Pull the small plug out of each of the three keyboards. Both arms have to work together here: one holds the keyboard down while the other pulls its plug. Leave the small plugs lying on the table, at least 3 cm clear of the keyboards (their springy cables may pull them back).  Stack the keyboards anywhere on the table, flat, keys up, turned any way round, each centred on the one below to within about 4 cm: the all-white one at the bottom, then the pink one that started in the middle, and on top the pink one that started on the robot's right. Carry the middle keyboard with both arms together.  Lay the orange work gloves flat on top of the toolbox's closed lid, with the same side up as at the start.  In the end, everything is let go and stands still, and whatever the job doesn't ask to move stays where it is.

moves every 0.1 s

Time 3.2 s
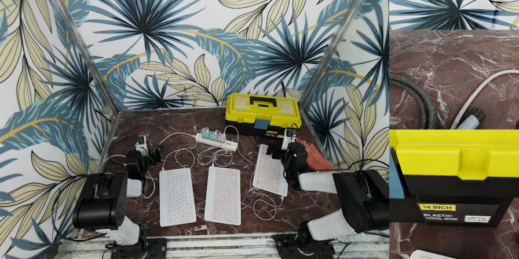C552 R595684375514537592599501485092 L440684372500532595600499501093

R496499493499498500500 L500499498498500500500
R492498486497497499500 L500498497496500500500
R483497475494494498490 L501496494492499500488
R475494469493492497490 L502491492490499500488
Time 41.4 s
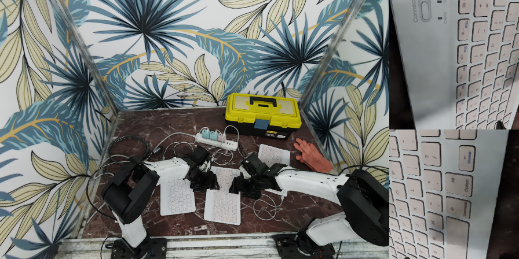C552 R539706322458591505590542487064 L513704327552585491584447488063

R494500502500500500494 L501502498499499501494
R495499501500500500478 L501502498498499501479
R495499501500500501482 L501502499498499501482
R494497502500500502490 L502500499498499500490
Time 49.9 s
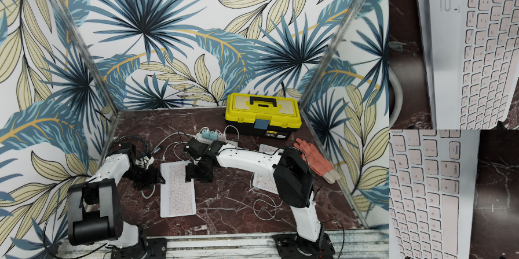C552 R492696333465593495593536507063 L455695330549587503587451509064

R522494498499503497494 L526488505505506501493
R533491497499504496494 L538487505507508502493
R541488495500505495500 L543489508508509502495
R532488496500504496500 L530493508506505502500
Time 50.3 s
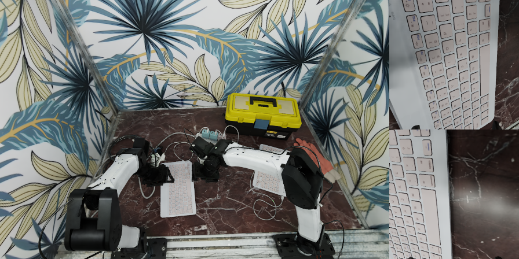C552 R499694333467594497594533504058 L467691330548588503588452495057

R532491495500504496494 L529495511507503502494
R535495493499505495494 L533496513508503502495
R543498491499506493500 L541496514510506503500
R534496494499505495500 L533496514509504502500
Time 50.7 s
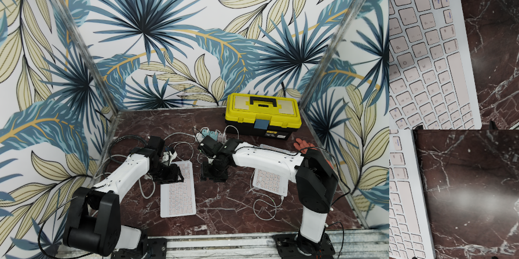C552 R507692332470595498595530501053 L476690331547588504588454486052

R533496494500505495494 L532497516509503502494
R535498493499505495494 L534500517509504502494
R542500490499506494500 L542501517509506503500
R534499492499505495500 L534503514507504502500
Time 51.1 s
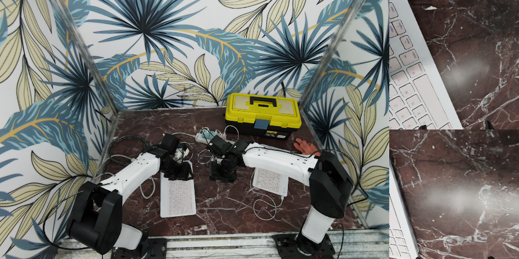C552 R518690331474596500596526496047 L489688334546589508587458473047

R534499492499505495494 L533503515508504502494
R535500491499505494494 L535504515509504502494
R543502489499506493500 L543504517510506503500
R535501491499505494500 L536503514508505502500
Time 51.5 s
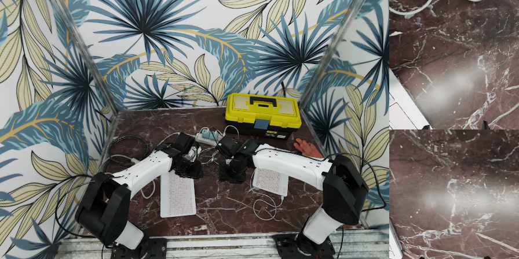C552 R527690329477597502597523492042 L500688337545589510585462464041

R535501491499504495494 L535503516509505502494
R536503490499504494494 L537504516510505502494
R543505488498505493500 L544505517511507502500
R534503489499504494500 L537505512508506501500
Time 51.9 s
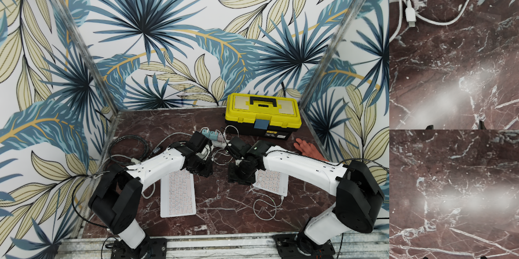C552 R536689328481598503597519487037 L511689340544589513582466454036

R534503489499504494494 L536505513509505501494
R536504488499504494494 L538505514510506502494
R542506487498505493500 L546505516511508502500
R534505489498503494500 L539506512509507501500
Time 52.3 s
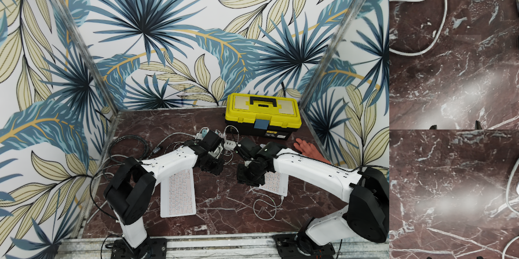C552 R545689327484599505597516482031 L523689343544588516579471446031

R534505488498503494500 L537507512509507502500
R536507487498503494500 L538507512510507502500
R542507486498504493500 L546507514512509502500
R533505488499503494500 L537509508509508502500
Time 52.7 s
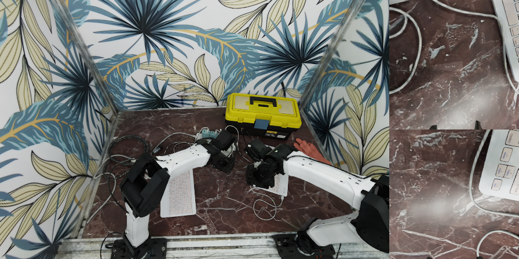C552 R553690326487599505597514478031 L532689346544588520576476439031

R533506487499503494500 L537509509509508502500
R535508485498503494500 L538509511510508503500
R541509485498504493500 L546509513511510503500
R532507487498503494500 L536512506509508503500
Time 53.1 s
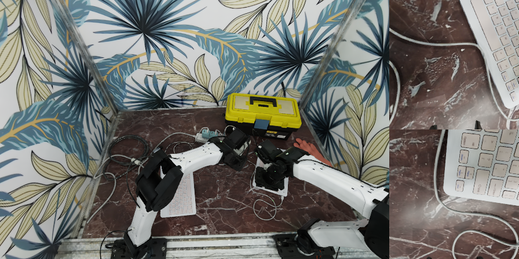C552 R564690324492599507596510473031 L546689350546586523569482430031

R532508486498502494500 L534514505508509504500
R534510485497502494500 L535515507509509504500
R540511484497504493500 L545514511510510504500
R531509485497502494500 L535515505508508504500
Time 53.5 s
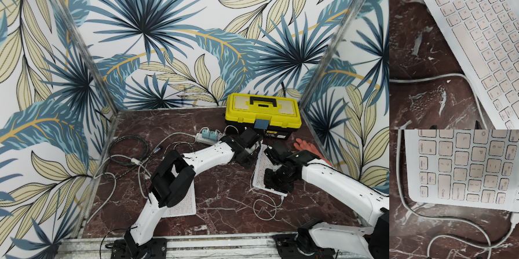C552 R573692322496600508595506469031 L558690353547584526563489423031

R529509485497501494500 L532518502507507504500
R527510485497501495500 L527518501506506505500
R528511485497501495500 L529517505506506504500
R524510486497501496500 L527518503505505504500
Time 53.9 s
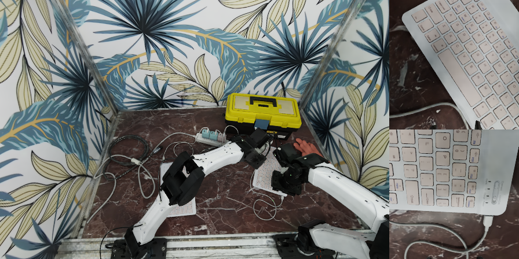C552 R580693321499600508594503466031 L567692356547583528558495419031

R520509487497500496500 L521519500504505504500
R516508488497500497500 L517518499503504504500
R512507489497499497500 L512517497503503504500
R510507489497499498500 L511517498502502503500
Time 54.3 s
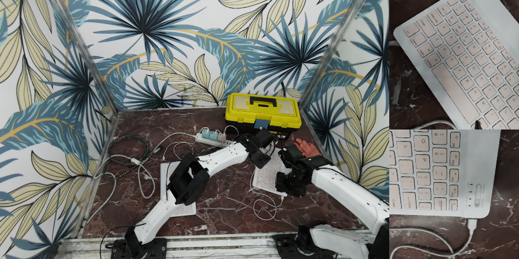C552 R584694320501600508594502465031 L571693357547583529555497417031

R510508489497499498500 L511518497501501503500
R510509489497500498500 L513519498
R510510490497500499500 L513520497
R509510490 L513521496
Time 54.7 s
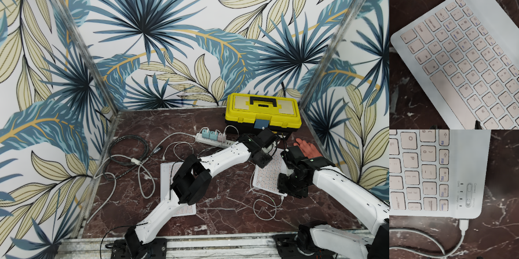C552 R586695319502600507594501466031 L573693357547583529555498416031

R507508491 L510519496
R504506492 L508518496
R502505493 L505517496
R502505493 L505515496
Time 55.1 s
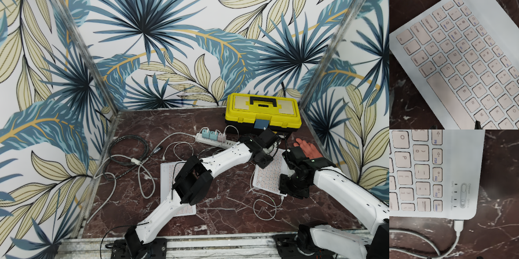C552 R588696318502600506594500466031 L574694357546584528555498416031

R502506493 L506515496
R502506493 L506515496
R502504494 L506513497
R501502497 L505508498
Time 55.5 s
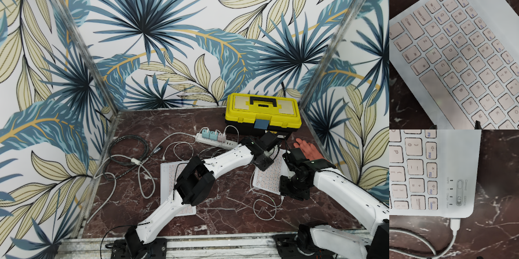C552 R588697317502600505594499466031 L575699356544585528554499416031

L503501501
L502495503
L502495503
L500496502
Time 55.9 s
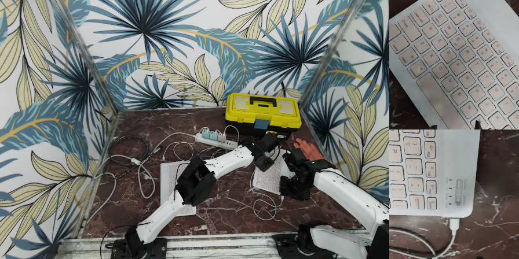C552 R588697316502600505594499466031 L576699356545585529554500416031

L500497501
L499497501
L499497501
L499498501
L499497501
L499498500
L500497500
L500498500
L500498500
L500498500
L500498500
L500498500
R499508499 L504501501
R499516499500502500500 L508504503
R499521500 L512510505
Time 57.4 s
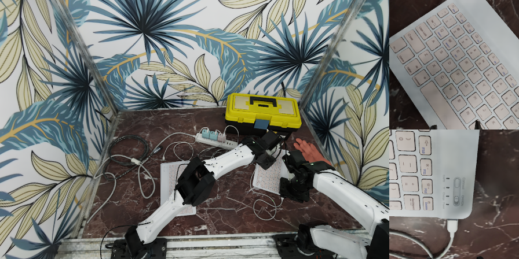C552 R588700315503600503594499466031 L578694358548582531554500416031

R499519504 L510526505
R498516507 L505539501497501505500
R498513509 L501543497496501507500
R499511508 L499537496496501506500
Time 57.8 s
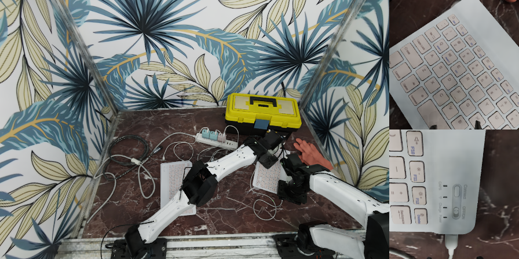C552 R588706315503600503594499466031 L581699360548582531554500416031

R499510507 L501528498497501505500
R499507506 L500523497498501504500
R500506505 L498524496498501504500
R500505504 L494530493497501506500
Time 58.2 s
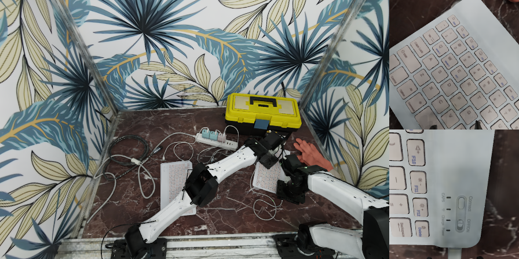C552 R588708317502600504594499465031 L582701360548582531554500416031

R500505503 L494529494497501506500
R500504502 L497520496498501504500
R500502502 L498518496498501503500
R500502501 L498518496498501503500
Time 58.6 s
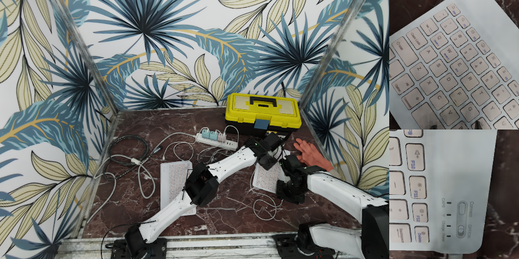C552 R588708317502600505594499465031 L582703360547583530554500416031

L498518496498501503500
L498518496498501503500
L498518496498501503500
L498518496498501503500
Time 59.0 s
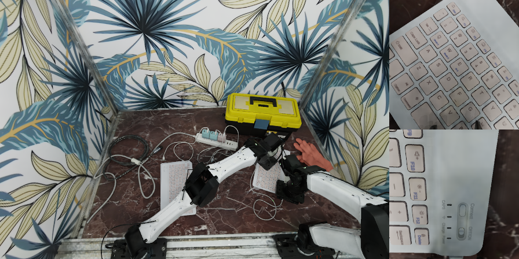C552 R588709317502600505594499465031 L581703360546583530554500416031

L498516497499500503500
L498512497
L499506498
L499504498
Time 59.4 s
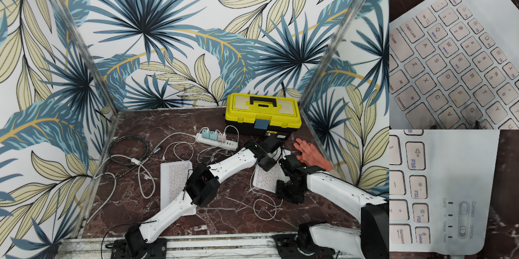C552 R588709317502600505593499464031 L582706360546584530554500416031

L497504496
L498504496
L497504496
L496504497
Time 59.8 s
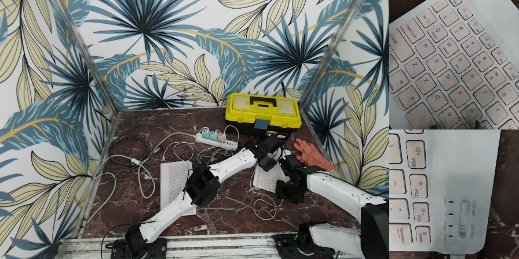C552 R588709317502600505593499464031 L582706360546583531555501416031

L496504497
L496504497
L496504497
L497503497
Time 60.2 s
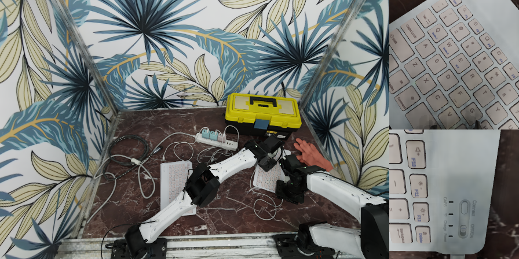C552 R588709317502600505593499464031 L582706360546583531555501416031

L497503497
L498502498
L498502498
L498502498
L498502498
L499502499
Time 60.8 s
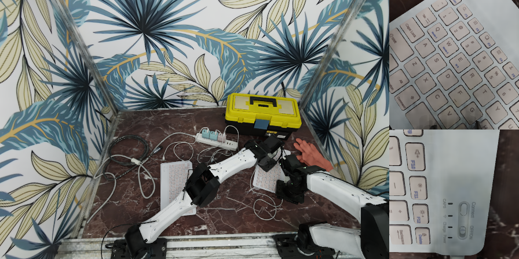C552 R588709317502600505593499464031 L581706360545584530555501416031

L499502499
hold
L501502501
L501502501
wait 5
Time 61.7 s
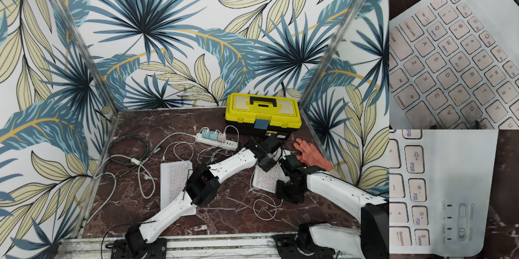C552 R588709317502600505593499464031 L581706359545584530555501416031

R500500500500500500469
R500500500500500500469
R500500500500499500488
R500500500500500500491
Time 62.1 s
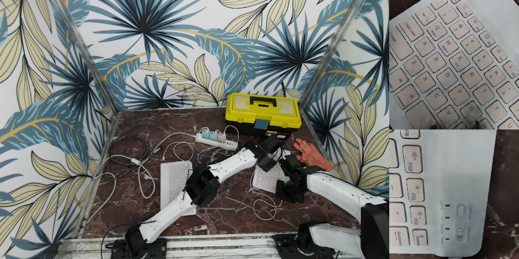C552 R588709317503600505593499464009 L581706359545584530555501416031

R500500500500500500491
R500500500500500500491 L500502500
hold
L500502500
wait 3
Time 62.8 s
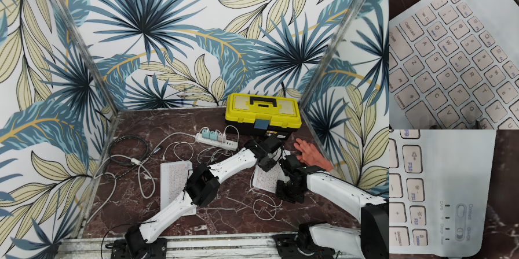C552 R588709317503600505593499464009 L581706359545584530555501416031

hold
L496515497498500503500
L492527495496500505500
L489537493495500507500
L486546491494500509500
R499501491496500500491 L485549490493501510500
R498503482492499501491 L483551489493501511500
R497504472488501502491 L482551489493500512500
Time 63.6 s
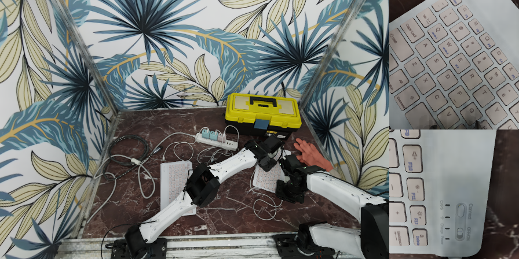C552 R588709317503600505593499464009 L582706360546584530555501416031

R497505461483503503491 L482550489492500512500
R497505454480497503491 L482551489492500512500
R497505446477490503491 L482551488493500512500
R497505444475498504491 L480551488493500512500
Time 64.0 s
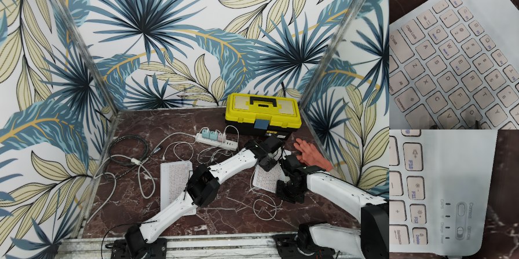C552 R588709317503600504593499464009 L582706360546583530554500416030

R496505441475507504491 L480551488493500512500
R496505441474500504491 L480551488492500512500
R497505441474491503491 L480551488492500512500
R497505442475497503491 L479551489492500513500
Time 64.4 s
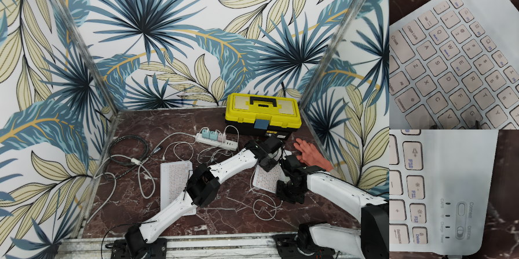C552 R588709316502600504593499463009 L583706360547583530554500416030

R497505443475506504491 L479551489492500513500
R497505443475501503491 L479551489492500513500
R497505443475494503491 L479551489492500513500
R495504446480493502491 L480546490493500511500
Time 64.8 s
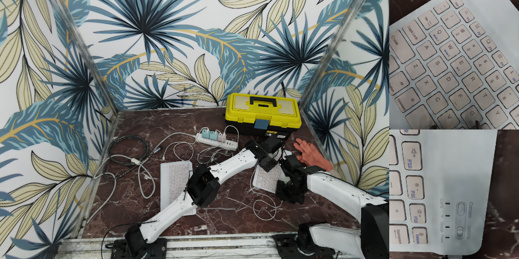C552 R588709316502600504593499463009 L583706360547583530554500416030

R493503449484495501491 L482541491494500510500
R491502452488497501491 L483537493495500509500
R491500458492498500491 L485533495495499509500
R493499471498501499491 L489519498497499506500
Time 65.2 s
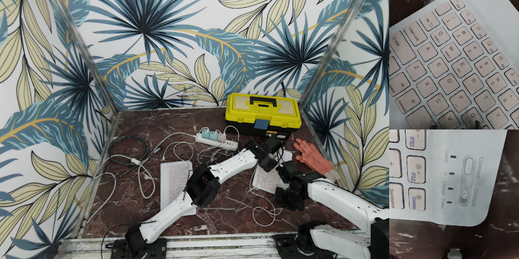C552 R585709308501600501595499468009 L583706359547583530553500415030

R495498487505504498491 L493504501499499503500
R498498495505504498491 L493505501499499503500
R501498499504504498521 L494496501499499502500
R503498501502504498521 L495486502500499501500
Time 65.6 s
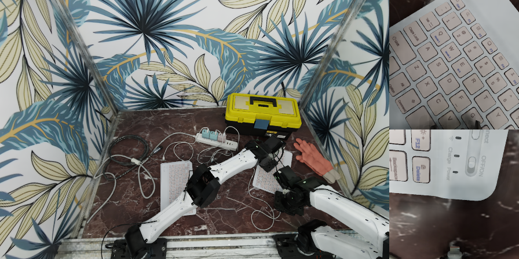C552 R583709306501600504594500466020 L583706359547583529553500415030

R502493500501502498517 L494483503498497499500
R502488501 L493480503496495497500
R506481503502501502505 L492472505492491493511
R510475507504501505505 L490463503488488490511
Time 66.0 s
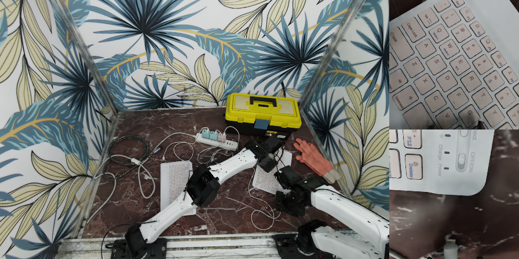C552 R584708305502600503594499465031 L583706358547584528555497416035

R515472519505500509513 L489458504486487489516
R516473526504497512511 L487453508487486488510
R515475531503494514506 L489450510490486487505
R511479536504491515511 L490446510491486487509
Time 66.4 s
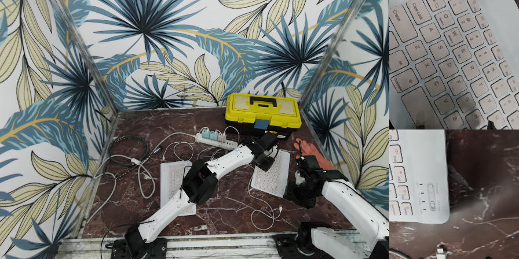C552 R592700314492599508590511457046 L578705356548586517564479426052

R508483540506489517511 L492441511493486485509
R506484542508490517506 L496437512495486484505
R507485547509491517510 L495440510495486483506
R506486550510492517510 L498442510497486481506
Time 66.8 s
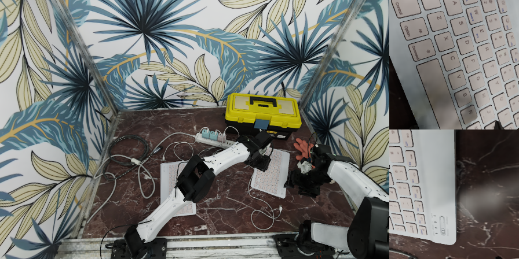C552 R596698322478597506589523460058 L573705354547587511571469437060

R507487551510494516506 L501442510498486479500
R506489547510495513500 L507444513502489480500
R504490542509496510500 L512448516505492481500
R503492536507496507500 L514452517507494483500
